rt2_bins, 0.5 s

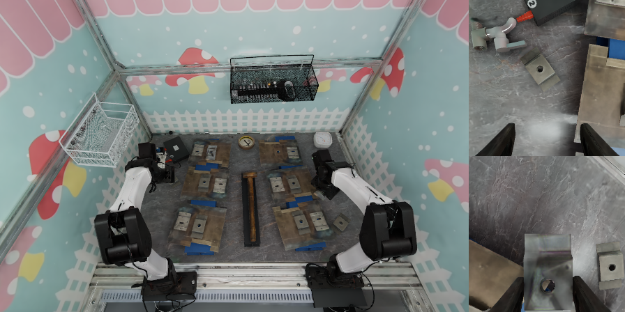R 317 -342 102, 20 -34 -92, -81 -58 4, 48. L 386 352 139, 41 0 -91, 1 -100 0, 67. Camera -94 45 906, 61 0 -80, -3 -100 -2

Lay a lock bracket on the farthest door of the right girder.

0 172 149 126 128 128 174 139 128 128 128 128 128 128 74
